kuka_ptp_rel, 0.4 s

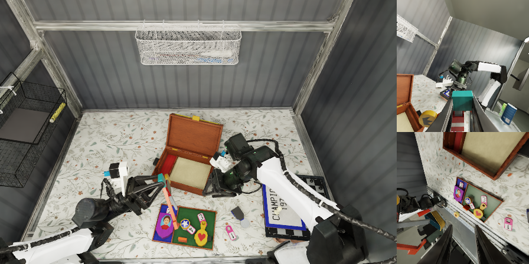R joints 25 79 63 -59 -38 24, 201 -90 171, -9 64 -76, 8 -76 -65, 40. L joints -38 61 10 77 30 -41, 181 58 294, 31 -87 37, -89 -14 43, 31. Camera -122 -49 882, 63 -1 -77, -2 -100 0

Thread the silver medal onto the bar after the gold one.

R: PTP_REL {A1 0.36, A2 -1.48, A3 -5.32, A4 0.73, A5 12.82, A6 -9.43}
R: GRIP(39.0)
L: PTP_REL {A1 0.00, A2 0.00, A3 0.00, A4 0.00, A5 0.00, A6 0.06}
L: GRIP(0.0)
